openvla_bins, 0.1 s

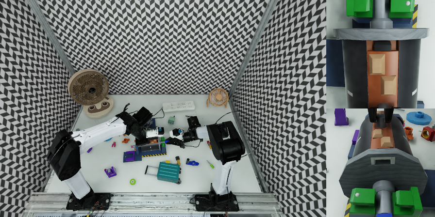R 27 193 873, -95 27 18, -13 -82 56, 12. L -84 177 824, 28 52 80, 13 81 -57, 11. Camera 871, -1 -64 -77

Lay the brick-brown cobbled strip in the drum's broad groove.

128 128 128 128 128 128 0 130 128 128 128 128 128 0
